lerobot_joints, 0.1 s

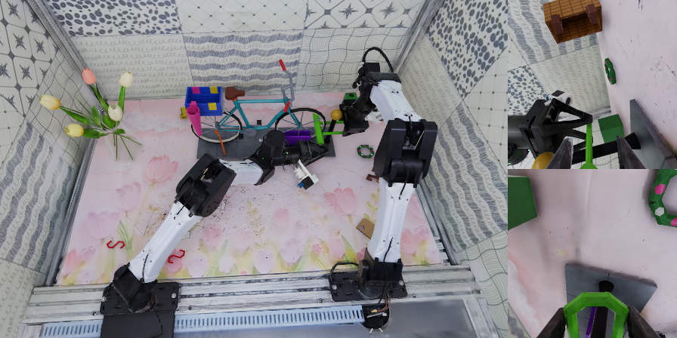R joints -8 131 116 -63 -10 80, 498 -332 85, 21 15 -97, -97 -6 -22, 48. L joints -45 155 107 42 36 109, 410 -243 63, 14 -98 -10, 21 13 -97, 35. Camera -117 2 858, 51 -2 -86, -5 -100 -1
{"right_j1.pos": -7.7, "right_j2.pos": 130.5, "right_j3.pos": 116.4, "right_j4.pos": -63.2, "right_j5.pos": -9.5, "right_j6.pos": 80.3, "right_grip.pos": 55, "left_j1.pos": -45.4, "left_j2.pos": 155.4, "left_j3.pos": 107.2, "left_j4.pos": 41.6, "left_j5.pos": 36.1, "left_j6.pos": 108.6, "left_grip.pos": 40}

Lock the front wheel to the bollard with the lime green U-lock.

{"right_j1.pos": -8.3, "right_j2.pos": 131.6, "right_j3.pos": 118.0, "right_j4.pos": -64.4, "right_j5.pos": -10.5, "right_j6.pos": 79.2, "right_grip.pos": 5, "left_j1.pos": -45.8, "left_j2.pos": 151.2, "left_j3.pos": 101.8, "left_j4.pos": 43.1, "left_j5.pos": 33.7, "left_j6.pos": 108.4, "left_grip.pos": 41}
